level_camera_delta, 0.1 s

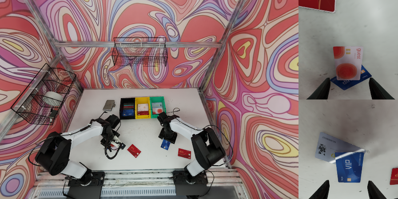R 123 859 348, 1 100 0, 90 -1 -43, 62. L -247 862 328, 0 100 -1, -51 -1 -86, 61. Camera 908, 0 77 63, 100 0 0

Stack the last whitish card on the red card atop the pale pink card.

R501517495500499500498 L506512499500500500499
